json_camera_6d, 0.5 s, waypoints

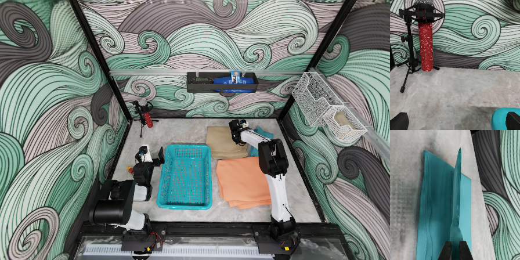R 385 45 1026, 79 1 62, 58 -33 -74, 9. L -229 105 862, 4 -74 67, 99 -3 -10, 94. Camera 881, -1 -64 -77
{"right": {"position": [0.385, 0.045, 1.026], "rotation": [-0.193, -0.945, 0.265, 0.584, -0.327, -0.743], "gripper": 0.009}, "left": {"position": [-0.229, 0.105, 0.862], "rotation": [-0.093, -0.670, -0.736, 0.995, -0.033, -0.096], "gripper": 0.094}}

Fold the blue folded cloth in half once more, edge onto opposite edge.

{"right": {"position": [0.381, 0.043, 1.022], "rotation": [-0.190, -0.945, 0.267, 0.586, -0.328, -0.741], "gripper": 0.029}, "left": {"position": [-0.229, 0.105, 0.862], "rotation": [-0.093, -0.670, -0.736, 0.995, -0.033, -0.096], "gripper": 0.094}}
